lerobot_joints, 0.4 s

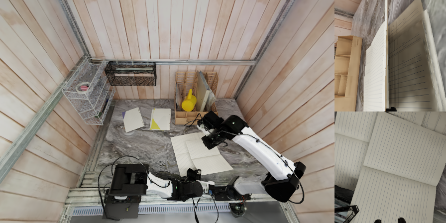R joints 39 78 84 -85 4 10, 203 -160 224, 18 8 -98, 47 -88 2, 17. L joints -91 104 45 26 -42 43, 101 -126 84, 66 -64 -40, -54 -2 -84, 1. Camera -113 68 884, 63 -2 -77, -2 -100 1
{"right_j1.pos": 38.8, "right_j2.pos": 77.7, "right_j3.pos": 84.4, "right_j4.pos": -85.1, "right_j5.pos": 4.2, "right_j6.pos": 10.0, "right_grip.pos": 18, "left_j1.pos": -91.4, "left_j2.pos": 104.0, "left_j3.pos": 45.0, "left_j4.pos": 26.0, "left_j5.pos": -42.3, "left_j6.pos": 43.4, "left_grip.pos": 1}

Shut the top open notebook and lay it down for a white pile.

{"right_j1.pos": 54.0, "right_j2.pos": 76.3, "right_j3.pos": 98.1, "right_j4.pos": -91.6, "right_j5.pos": 16.1, "right_j6.pos": 35.6, "right_grip.pos": 17, "left_j1.pos": -91.2, "left_j2.pos": 102.7, "left_j3.pos": 45.1, "left_j4.pos": 27.2, "left_j5.pos": -39.9, "left_j6.pos": 44.1, "left_grip.pos": 0}
